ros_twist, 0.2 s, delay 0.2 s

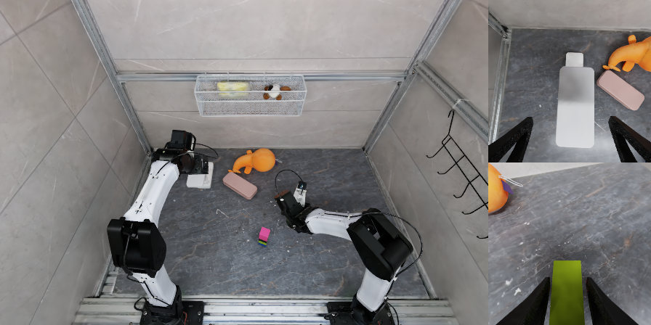R 387 -146 54, 73 -25 -64, -32 -95 0, 49. L 451 275 220, 55 1 -83, 3 -100 1, 94. Camera -107 66 901, 65 1 -76, 1 -100 -1

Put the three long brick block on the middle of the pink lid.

right_twist: {linear: {x: -0.002, y: 0.008, z: 0.018}, angular: {x: 0.01, y: 0.00, z: 0.04}}
right_gripper: {position: 0.000}
left_twist: {linear: {x: 0.000, y: 0.000, z: 0.000}, angular: {x: 0.00, y: 0.00, z: 0.00}}
left_gripper: {position: 0.094}
